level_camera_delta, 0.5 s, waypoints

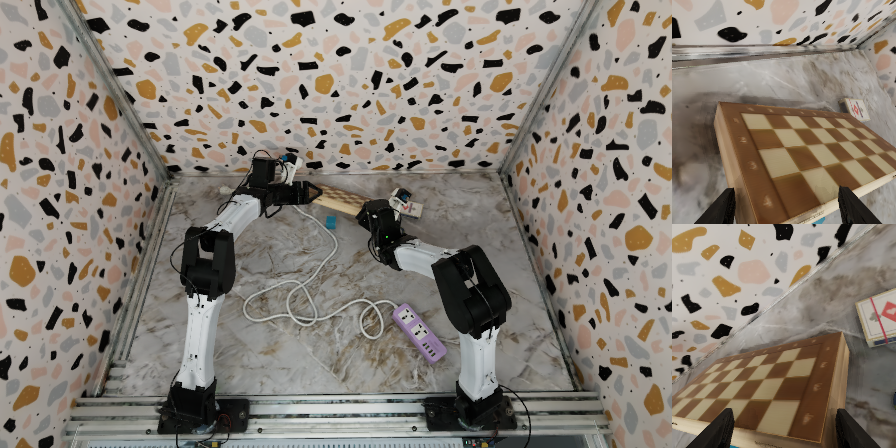R 107 864 638, -5 48 88, 79 56 -26, 67. L -81 873 715, 74 51 44, 67 -60 -44, 67. Camera 964, -1 82 57, 100 1 0

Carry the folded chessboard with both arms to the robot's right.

R472510478500498504499 L487499483506503500499
